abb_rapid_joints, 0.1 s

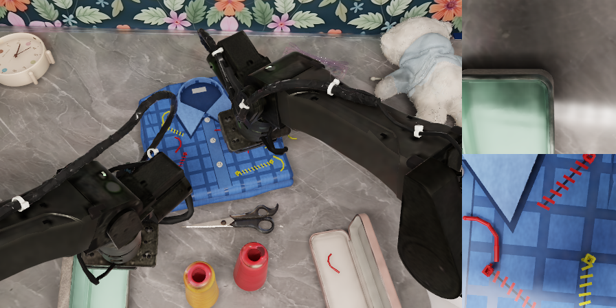R joints 36 122 103 -49 8 15, 419 -38 83, 35 8 -93, 33 -94 4, 14. L joints -42 90 56 -55 -13 -44, 217 158 56, 15 17 -97, 3 -99 -17, 2. Camera 1 -3 702, 52 -1 -85, 0 -100 1
T_ROB_R: MoveAbsJ [35.7,121.9,102.8,-49.4,8.0,14.7], vmax, fine, tool0;
T_ROB_R: g_MoveTo 14.2;
T_ROB_L: MoveAbsJ [-42.1,90.4,56.2,-55.5,-12.9,-43.5], vmax, fine, tool0;
T_ROB_L: g_MoveTo 1.8;

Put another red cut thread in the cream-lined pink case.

T_ROB_R: MoveAbsJ [36.7,124.0,106.1,-47.1,6.0,13.8], vmax, fine, tool0;
T_ROB_R: g_MoveTo 14.0;
T_ROB_L: MoveAbsJ [-42.8,87.0,53.8,-57.8,-15.3,-46.8], vmax, fine, tool0;
T_ROB_L: g_MoveTo 0.0;
